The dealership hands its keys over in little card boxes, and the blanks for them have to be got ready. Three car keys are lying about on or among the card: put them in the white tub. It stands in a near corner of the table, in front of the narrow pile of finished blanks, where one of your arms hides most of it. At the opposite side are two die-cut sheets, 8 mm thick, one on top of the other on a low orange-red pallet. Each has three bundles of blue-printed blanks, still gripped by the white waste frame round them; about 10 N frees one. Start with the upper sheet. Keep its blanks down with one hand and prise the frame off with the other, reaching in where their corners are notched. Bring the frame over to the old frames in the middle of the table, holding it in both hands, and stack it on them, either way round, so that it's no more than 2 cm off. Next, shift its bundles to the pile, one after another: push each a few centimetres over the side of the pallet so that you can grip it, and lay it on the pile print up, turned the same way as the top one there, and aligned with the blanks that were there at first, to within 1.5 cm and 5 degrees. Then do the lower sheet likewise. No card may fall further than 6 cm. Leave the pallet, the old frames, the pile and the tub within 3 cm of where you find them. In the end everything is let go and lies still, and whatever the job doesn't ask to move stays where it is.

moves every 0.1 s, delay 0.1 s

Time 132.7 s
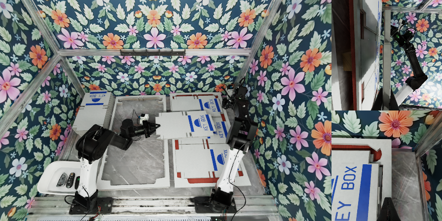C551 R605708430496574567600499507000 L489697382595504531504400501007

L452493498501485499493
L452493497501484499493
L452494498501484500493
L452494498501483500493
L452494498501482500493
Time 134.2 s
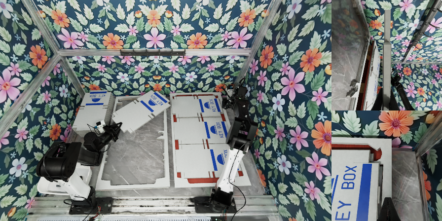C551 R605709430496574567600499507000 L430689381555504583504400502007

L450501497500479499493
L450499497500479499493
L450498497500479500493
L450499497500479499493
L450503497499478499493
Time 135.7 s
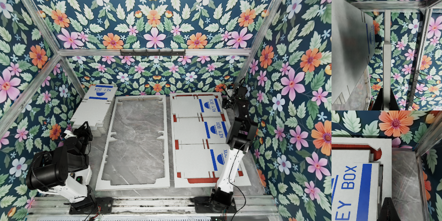C551 R605709430496574567600499507000 L380688379488504599503400504007

L478512504498491499493
L482513505498493499493
L486512504498494500493
L489510503499495500493
L491510504499496500493
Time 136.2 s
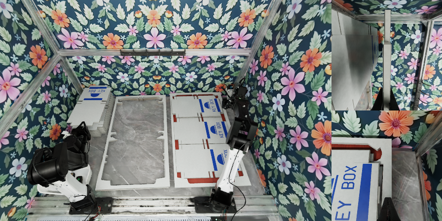C551 R605709430496574567600499507000 L375691380481506598502400507007

L493511504499497500493
L494511504
L495507503
L496503502
L496499502503498501493
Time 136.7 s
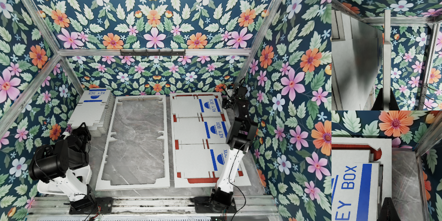C551 R605709430496574567600499507000 L374695381479510597501401511007

L496498501503498501493
L497498501503499501493
L498498501
L499497500
L499497500
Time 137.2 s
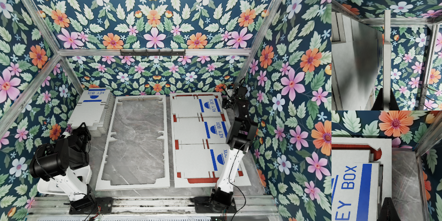C551 R605709430496574567600499507000 L373695381478509597501400509007

L499498500
hold
L499502500
L499503500
L499502499
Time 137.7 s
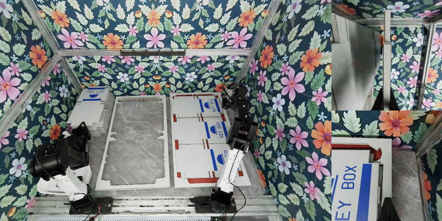C551 R605709430496574567600499507000 L373694382478507597502400507007

hold
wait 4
L501506501498500500493
L501510501496499500493
L501515501493499500493
L501518502490500499493
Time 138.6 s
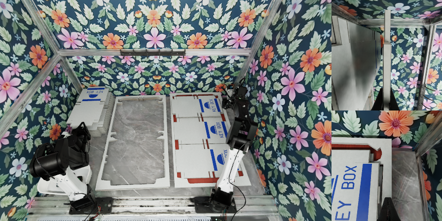C551 R605709430496574567600499507000 L372694381477508597502400508007

L501518502490500499493
L501516501485500499514
L502513500482500500506
L503516499476500499511
L504532495468500498500
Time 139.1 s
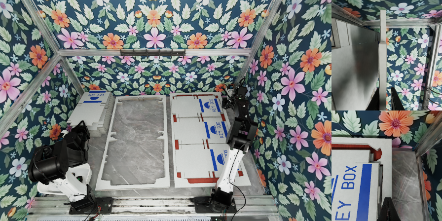C551 R605709430496574567600499507000 L371692383477513597503401514016

L504547491464499496500
L506555488463500495500
L507553486468500495510
L508547485475500496510
L508540485480500497505
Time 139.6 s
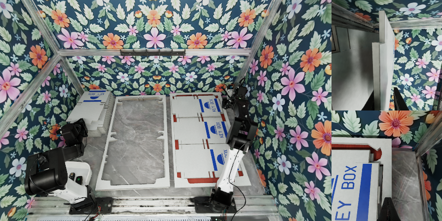C551 R605709430496574567600499507000 L370694385476532592502406534027

L507533486484500498500
L505529487486500498500
L505527488487500498500
L505525489488500498500
L504521490490500498500
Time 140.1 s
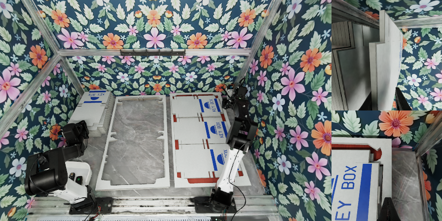C551 R605709430496574567600499507000 L371699383477540589502409541029

L503518491492500498500
L502514493494500498500
L502511495496500499500
L501508496
L501505497
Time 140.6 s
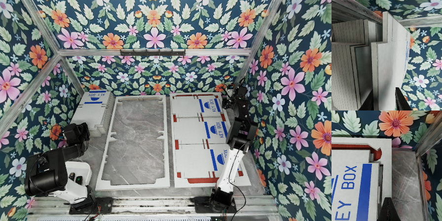C551 R605709430496574567600499507000 L372702381477546586501412547029

L501503498
hold
hold
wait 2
R500504502501500500500 L500498496
R500509504 L500496490
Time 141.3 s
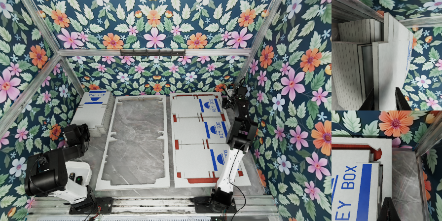C551 R605709430496574567600499507000 L372704380477547585500412548029

R500511505502500500500 L501494483
R500513504 L501492480
R500512502 L501493478
R499511501 L502496477
R499511500 L510503480496503497500
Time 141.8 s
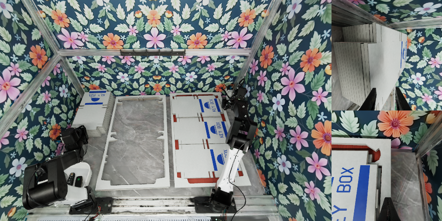C551 R606710432496573568600499507000 L373698374475542587502410544029

R499512499 L516508484495505496500
R499513499 L525510493494509496514
R499514499 L533512500495512496514
R499514499 L541511508495515496508
R498514498 L544509512496516496500
